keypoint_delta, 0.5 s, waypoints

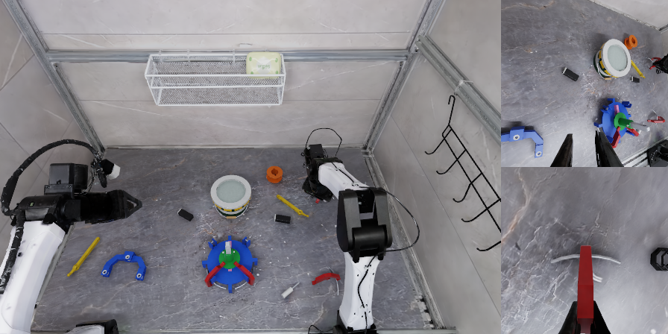R 254 835 590, 26 92 29, 81 -5 -58, 10. L -308 638 413, 41 74 53, 89 -45 -7, 20. Camera 885, 0 76 65, 100 0 0

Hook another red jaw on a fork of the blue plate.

R449458472480510474464514484 L500500500504498499496501500
